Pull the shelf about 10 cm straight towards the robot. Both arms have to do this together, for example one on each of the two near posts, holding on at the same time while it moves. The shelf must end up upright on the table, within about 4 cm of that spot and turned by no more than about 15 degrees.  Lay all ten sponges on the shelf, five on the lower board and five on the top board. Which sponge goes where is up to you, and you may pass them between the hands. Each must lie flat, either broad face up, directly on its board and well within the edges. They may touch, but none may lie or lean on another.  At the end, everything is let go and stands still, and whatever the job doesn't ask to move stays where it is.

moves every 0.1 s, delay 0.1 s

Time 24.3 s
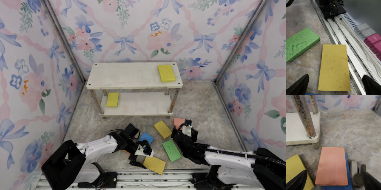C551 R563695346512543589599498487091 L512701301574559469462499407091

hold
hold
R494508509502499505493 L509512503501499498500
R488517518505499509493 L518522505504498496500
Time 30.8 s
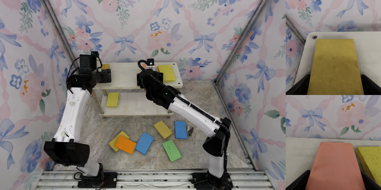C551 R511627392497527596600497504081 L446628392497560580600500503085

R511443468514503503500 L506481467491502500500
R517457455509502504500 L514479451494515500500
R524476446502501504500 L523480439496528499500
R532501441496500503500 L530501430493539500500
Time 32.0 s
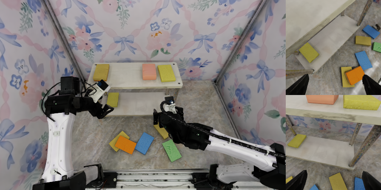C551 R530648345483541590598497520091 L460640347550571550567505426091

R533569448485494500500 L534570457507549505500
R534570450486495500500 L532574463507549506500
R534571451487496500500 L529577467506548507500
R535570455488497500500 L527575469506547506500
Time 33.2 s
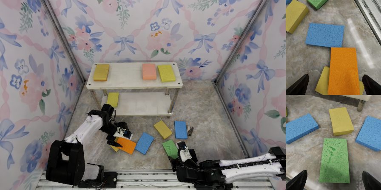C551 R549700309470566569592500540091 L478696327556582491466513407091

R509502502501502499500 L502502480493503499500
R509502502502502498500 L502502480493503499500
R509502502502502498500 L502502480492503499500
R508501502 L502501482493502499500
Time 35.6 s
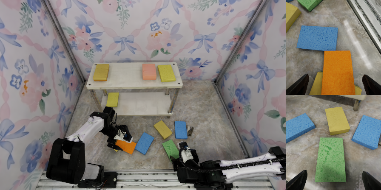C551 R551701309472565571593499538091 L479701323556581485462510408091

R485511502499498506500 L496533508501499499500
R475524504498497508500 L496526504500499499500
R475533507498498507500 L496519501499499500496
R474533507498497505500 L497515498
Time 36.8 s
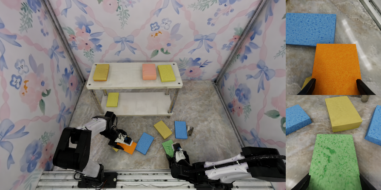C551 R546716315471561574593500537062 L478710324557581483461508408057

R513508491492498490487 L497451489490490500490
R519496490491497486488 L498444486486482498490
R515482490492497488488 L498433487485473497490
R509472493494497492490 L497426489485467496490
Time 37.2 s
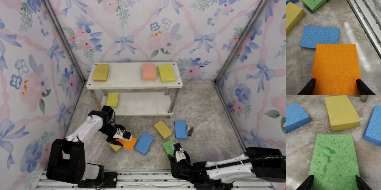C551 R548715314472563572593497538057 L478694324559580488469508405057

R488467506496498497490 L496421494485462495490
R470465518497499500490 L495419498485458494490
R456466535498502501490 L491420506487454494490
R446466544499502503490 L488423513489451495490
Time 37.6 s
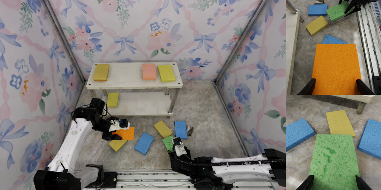C551 R544703318474564572594498535057 L477667325565576507503507400057

R442470553499504503490 L488425526492450493490
R440471558499506503490 L488427538494450493490
R441478561498508501490 L485431548497449493490
R445486561497509499490 L483434556500448493490
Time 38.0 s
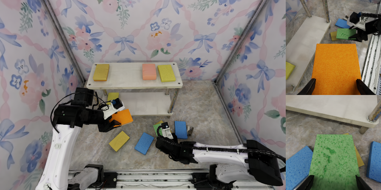C551 R529695336483565574597497525057 L475640331562570535545504411057

R450491561497511497490 L480442566503446493490
R453494562497512497490 L478447573505445493490
R455498560497512497490 L477456581507445493490
R458501558498512497490 L476463587509445493490
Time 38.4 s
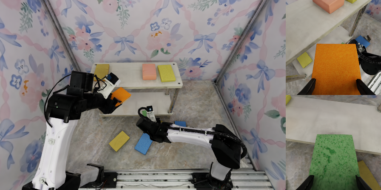C551 R510690358493566575599496513057 L474621347546567559579501438057

R461507550498510498490 L476475588510448494490
R463512543498509498490 L477481587511450495490
R472511530498506500490 L479489580510456497490
R478508522499504501490 L481492573511461498490
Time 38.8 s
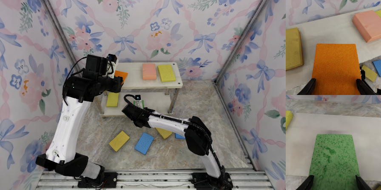C551 R495691376499566575600496504057 L472618370520565574597499475057

R490505511500503501490 L485497555508471499490
R494502507500502502490 L489500538506481501490
R498504504 L490495523506487501490
R498504504 L491491515507491501490
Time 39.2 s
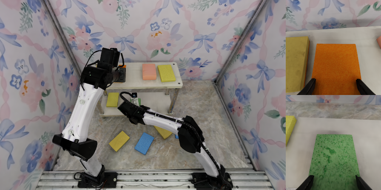C551 R491691379500566576600497503057 L470621385503565576600500496057

R498504504 L492488512507492500490
R498504504 L493489511507493500490
R498504504 L493489511507493500490
R498504504 L493490511507493501490
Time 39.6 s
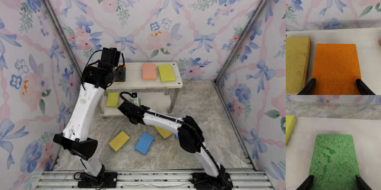C551 R491691379500566575600497503057 L470621385502564577600499498057

R499504503 L494491510506494501490
R500504502 L496494508504496501490
R500503500 L497498505502498500490
L499499503
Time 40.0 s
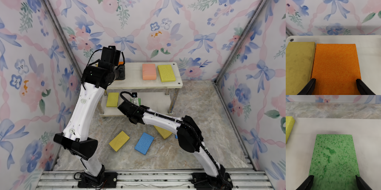C551 R491692380500566575600498502057 L468619388497560580600500503057

hold
hold
hold
R497505515503501501506 L498507509503502499506
R495512529505501502500 L497512519505503498500
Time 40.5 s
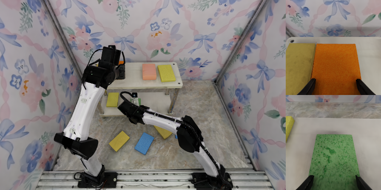C551 R491692380500566575600498501057 L469619389497559581600500504057

R494517533504501502500 L498523520502503499500
R497518529503499501500 L498521517500503500500
R499518515501498499530 L500510506502503500523
R499518503500497498529 L500507499502503500523
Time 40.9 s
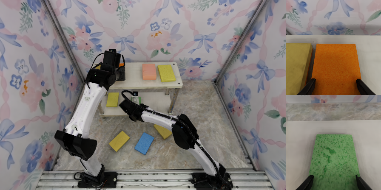C551 R491699389502564577600499498063 L467627394497560580600500504061

R498492492500498499517 L500499492500503501514
R498472484500498500500 L499489485498502503500
R498457475 L498474477504501503500
R498445468501499501500 L497461472510500503500
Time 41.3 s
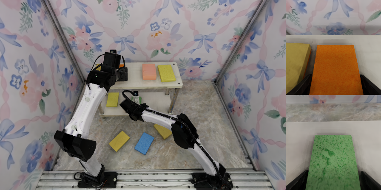C551 R492700389503564577600498498085 L467626394497558581600500504079

R498442464504492506500 L497477452504502502500
R501445464507486510500 L497489435499504501500
R519460462507482509500 L500506427497510500500
R525471463507479509500 L505519425496515500500
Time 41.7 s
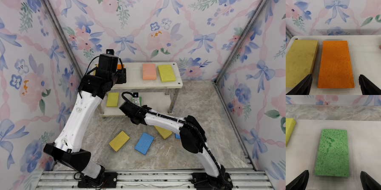C551 R494689378497564577600499504085 L467619381498553584600500502079

R533482463507476508500 L507539427495519500511
R538487463507474507500 L510550431495523500511
R541492460508471507506 L509562438495525501508
R542495461510470507506 L508566445496527501500
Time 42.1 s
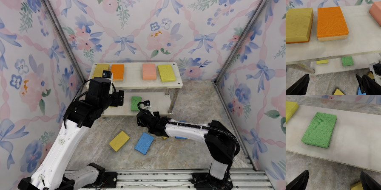C551 R510691363482563575597500524087 L466631357510558581599500487090

R541500460510470506500 L509570454497530501500
R538503460510470506500 L509573459497532501500
R534505464508472505500 L511575464498533502500
R532507466507475504500 L513576466499535502500
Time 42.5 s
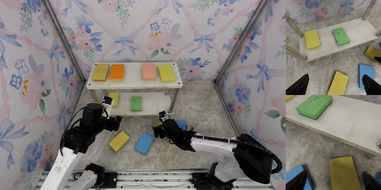C551 R531697350465561571590499544091 L464656341526564573594500466091

R523506477505482503500 L512577470500533502500
R516506486503489502500 L510577473501531502500
R506501493502493502500 L508570477501527502500
R501498495502495502500 L506564481502524502500
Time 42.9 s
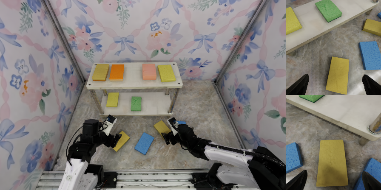C551 R542702344459561568585499553091 L463685332538570560584500446091

R498495495503496502500 L505545487501517501500
R497495495503496502500 L503531490500510500500
R497496495503496502500 L505513495501507498500
R497496496503496502500 L505506496501505498500
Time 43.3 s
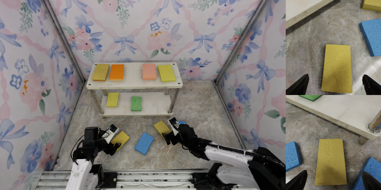C551 R543702344458561567585499553091 L462700329542573554578501438091

R498496496502496502500 L507503495500505497500
R498496497502496502500 L507504494500505497500
R497496498502497502500 L507504493499505497500
R497498499 L507504493499505497500
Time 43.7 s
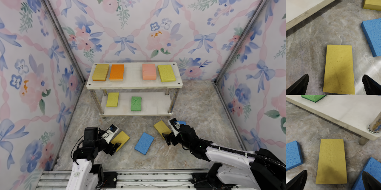C551 R542701343456559567583499555091 L462700329542573555577503437091

L506504494499503497500
L504503495499502498500
L502502497
hold
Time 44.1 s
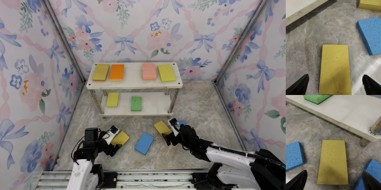C551 R542701343455558567583499556091 L463701328545572553575501434091

hold
hold
hold
R488503515504501504500 L499509505502500500500
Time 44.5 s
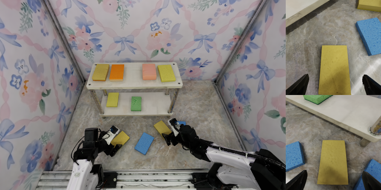C551 R542701343455558567583499556091 L464701328546572553575501434091

R475506530508501507500 L498518511506500500500
R470518535506501506500 L498526511505500500500
R470520536505501505500 L498525511506500501500
R475507532506501506500 L499518511506500501500
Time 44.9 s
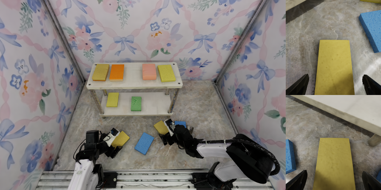C551 R538711348456561566583498556091 L463709327546572552575499434091

R482505525505501505500 L499514510505500501500
R493508512503501503496 L499510509504500501496
R499514503501500501500 L499509507504500501500
R502514500500500500476 L500507506503500501475
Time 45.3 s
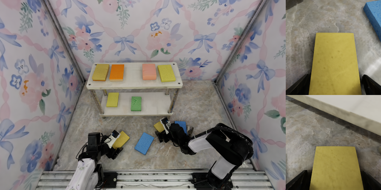C551 R533716353455558568583499556089 L463716328546572552575499434089

R505516497498500498478 L500506504503500501477
R508519494496501496466 L499509500499499501466
R510523492494501494477 L498512496497499502478
R512510491492501492488 L497500490493498502487
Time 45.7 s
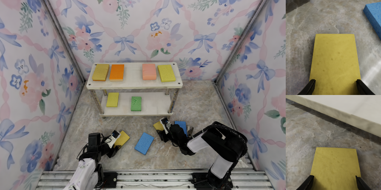C551 R532716354453555569583500556056 L464716329548569554575500433056

R513497491490502491488 L497488483489498502488
R514486486491509491488 L496475487490497502488
R511477485496517494490 L495465495494496502488
R509476484498522495490 L492455523499483501490
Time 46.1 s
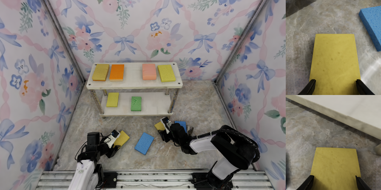C551 R534712352457559568584499554056 L464711327548571552575499433056

R510477485498525495490 L490447547504469500490
R511472496499528495490 L495440570508460497490
R509466503500529496490 L497436586512453494490
R506469512501529496490 L499445595514450493490
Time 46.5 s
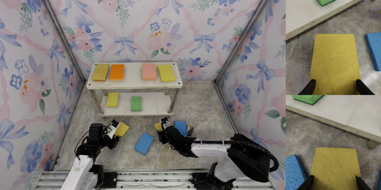C551 R531703347470560574592497540056 L465697338537571560585500448056

R505475516500528495490 L500452598515450493490
R506483524500527495490 L500466594514453495490
R507489529499526495490 L500475588513457496490
R503494530500522498490 L500486566510468498490
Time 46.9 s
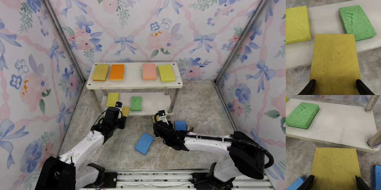C551 R527693354486559580598498518056 L469691364512570571599500483056

R498495531501518500490 L501497547506479499490
R501498524501513500490 L500498525504488500490
R503500518501509499490 L501495514504494501490
R506500509501507499490 L501489510505496500490
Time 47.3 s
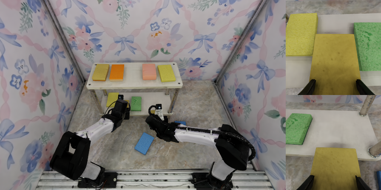C551 R524691362496559581600500505055 L470694375500570572600500500056

R506499506501506498490 L502487510506496500490
R506499504501505498490 L502488510506496500490
R506499504501505498490 L501487510506496500490
R506499504501504498490 L501487510506496500490
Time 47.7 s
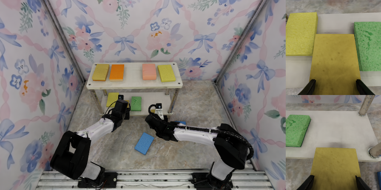C551 R524692363497559581600500504055 L470694375500570571600500500056

R506499504501504498490 L501488510505496500490
R505499503501504498490 L501489509505497500490
R503499502500503498490 L500493506503497500490
R502500501 L499498503
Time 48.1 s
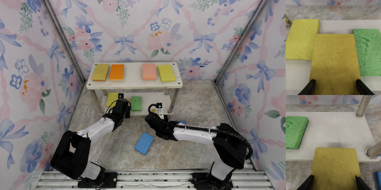C551 R525691364500559581600499501055 L471691377498567574600500503056

hold
hold
hold
hold
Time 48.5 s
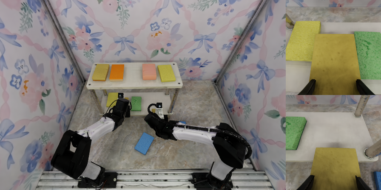C551 R525691364502559581600498500055 L470691378497566575600500504056

hold
R495500513500498501490 L502506510501503500490
R489499525501496502490 L502510521502505499490
R490500542501496502490 L501514528501504499505
R489499551501495502490 L499512530501504499500
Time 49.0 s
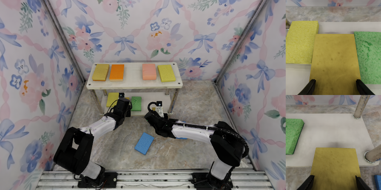C551 R526692369503559581600498498055 L471694381497567574600500503056

R492499558501495501490 L499510523502503499500
R494499560501494501490 L499511515502503499500
R496502557502493501490 L498517504500503500522
R499504554502491502490 L497522497498502500522
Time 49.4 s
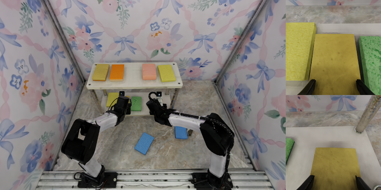C551 R528693388505558581600498495055 L471698387498566575600500503060

R500506546501490502506 L496508489498502502514
R501506540501489503500 L495494483498501503500
R502510524500489502500 L494478475503500504500
R502515512499490502500 L492464470508499503500
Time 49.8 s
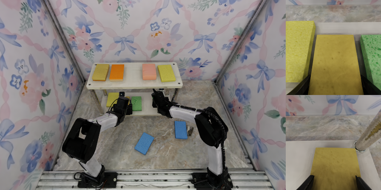C551 R533697403503559581600498497056 L470698387498566575600500503077

R498516503500492501530 L501472454508502502500
R496520499500494501530 L509487443504506501500
R493495499506495500518 L520502432504510501500
R492468502513497501500 L526506429506513500500
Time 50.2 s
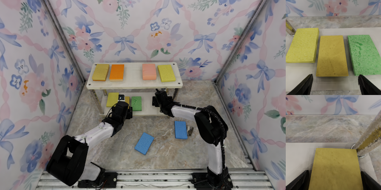C551 R535700406501558581600499500085 L473688373501557582600500498077

R492449504525498502500 L529512427508515499515
R492431507536499504500 L530513429509515497515
R493446503530498502500 L530516432509514495508
R494464501521498501500 L530517434509513494500
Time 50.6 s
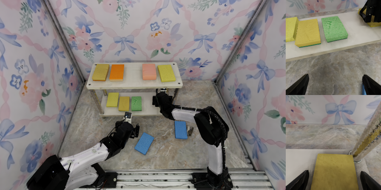C551 R536694407501545590600498499085 L486691348520552583597500476091

R488487490506503498500 L529517441508511494500
R480504479494508496500 L528515447507510494500
R472497464490510499500 L520512462505507496500
R470489455490511502500 L513510472504505497500
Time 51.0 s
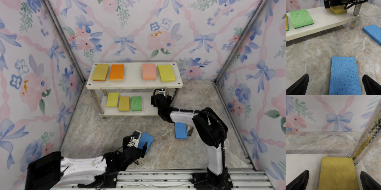C551 R532691404506539592600496495085 L500698326540546579589499455091

R488500441487510502500 L502508487502501499500
R504507432485509501500 L496508495501500501500
R519509426484506504460 L492507500
R527512423483503506460 L492507500
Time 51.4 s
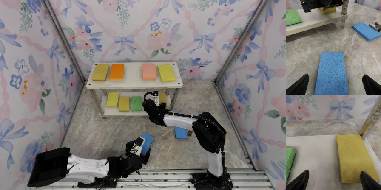C551 R524692388512551585599496489076 L503699321544544578587498451091

R539516424482500507460 L492508500
R545519427482498507470 L492507500
R554520433482497506480 L492507500
R558521437483496506494 L492508500
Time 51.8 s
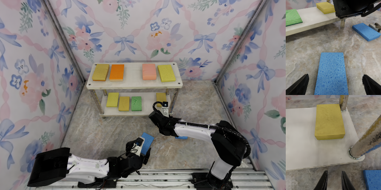C551 R538697365512564576599497488019 L503699321544544578587499451091

R556520445485495504500 L493506500
R554520452487495502500 L496502500
R538513468492496501500
R527507480495498501500
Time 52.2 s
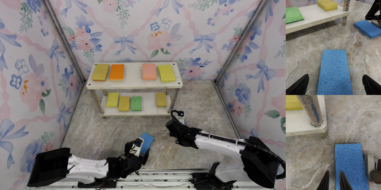C551 R557701349509573568599498488016 L502700320543544578588500452091

R512504489497497501500
R505504493498497501500
R501505493498496500500
R499505493498496500500
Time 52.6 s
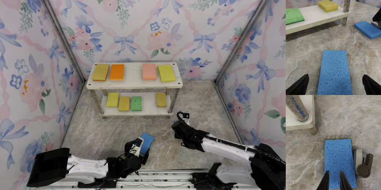C551 R563702347510574567599499487016 L501700320543544579588500452091

R499504494498496500500
R499504494498496500500
R499502495498497501500
R498501497
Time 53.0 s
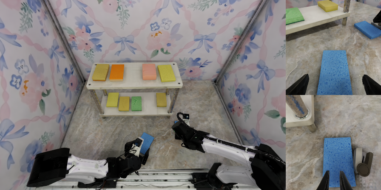C551 R563702346509575566599498488016 L501700320543544579588500452091

R499500499
hold
hold
hold
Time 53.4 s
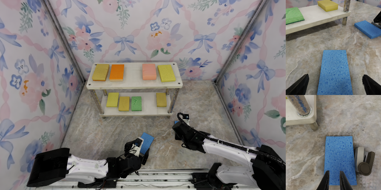C551 R562703345507575565600499490016 L501700320543544579588500452091

hold
R498508511503499502500 L514501508502503493500
R495517522506498504500 L528501516503505486500
R499524525505498504500 L532510523503505487500
R500525525504498503500 L533510525504506488500
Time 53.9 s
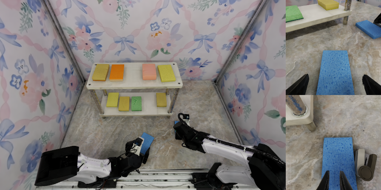C551 R564707347507575566599500490016 L502705323542544579588501453091

R499519520504498503500 L528504520504505489500
R497516515503499502500 L523502515503504490500
R496515508 L518501508502503492496
R497515505501500501500 L513503505501503495500
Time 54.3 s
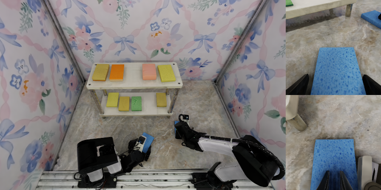C551 R566714351507575566599500490016 L505715329542545579588501452091

R494510497501503499500 L509504502501503496481
R490506489500505498500 L506505501500502498483
R487507482498504497500 L503509500499502501469
R484508479496503497500 L501514498498503504477
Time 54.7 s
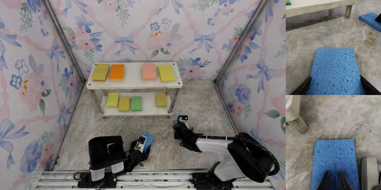C551 R564715352508572569599500488016 L506716330543543579588499452068

R492497482494502497500 L497509496496503509486
R500486486494501496500 L492503495493503514486
R505475490495502497500 L490491494493502514486
R504467493497502498500 L491483495494502512490
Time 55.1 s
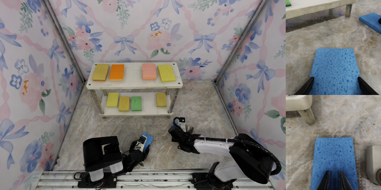C551 R561713347510574567599497489016 L506714329542545579588502452064

R504470486501503499540 L485474495495498512490
R507477476503504498540 L479467495495493514490
R507486472503503499540 L476450497497490511490
R507492475503502499536 L475439498498488510490
